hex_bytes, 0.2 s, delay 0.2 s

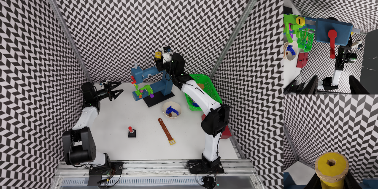R 99 467 676, -45 4 89, 89 1 45, 39. L -141 555 506, 89 0 46, -8 -99 15, 51. Camera 884, -1 78 63, 100 2 0

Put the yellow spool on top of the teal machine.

802806803800800800FFF80080080080080080073A
